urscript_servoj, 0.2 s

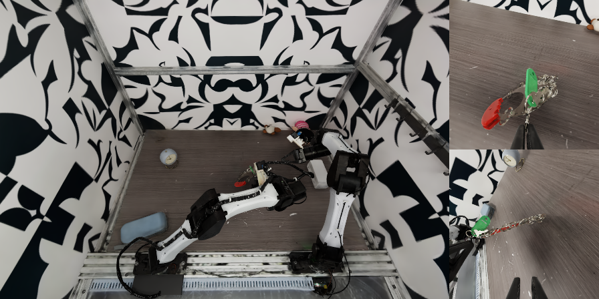R joints -10 133 109 -92 -64 -61, 408 -230 151, -1 92 -39, 56 -32 -76, 12. L joints -69 134 122 -73 -56 -86, 291 -81 166, 79 26 -56, 32 -95 1, 1. Camera -116 62 885, 62 -1 -78, -1 -100 1
servoj([-0.1807, 2.3210, 1.9072, -1.6092, -1.1090, -1.0657]) # right
rq_move(222) # right
servoj([-1.2115, 2.3342, 2.1206, -1.2684, -0.9751, -1.5041]) # left
rq_move(252) # left

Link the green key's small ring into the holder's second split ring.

rq_move(223) # right
servoj([-1.1981, 2.3373, 2.1216, -1.2714, -0.9832, -1.4913]) # left
rq_move(255) # left
